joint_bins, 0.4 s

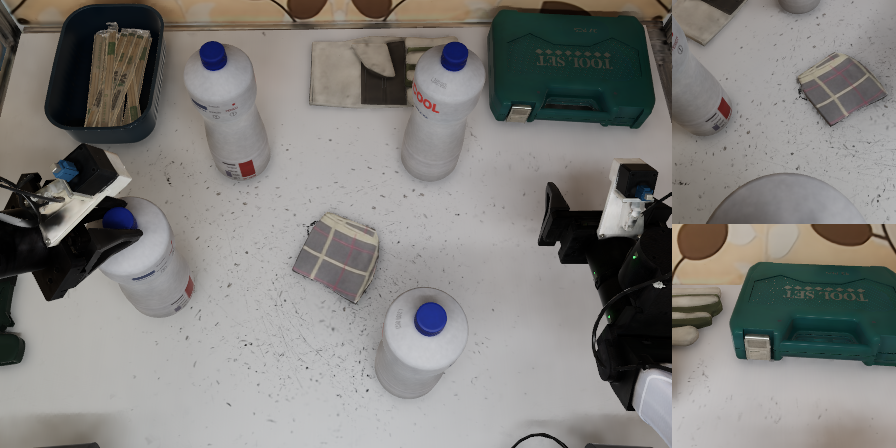R joints -3 64 18 29 -3 -1, 348 -314 154, 96 1 -28, 1 -100 0, 90. L joints 5 63 73 -69 39 52, 251 220 286, 46 -59 -66, -84 -54 -10, 30. Camera -1 -2 854, 40 1 -92, 0 -100 -1

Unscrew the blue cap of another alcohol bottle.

128 128 128 128 128 128 254 129 129 129 127 129 129 39
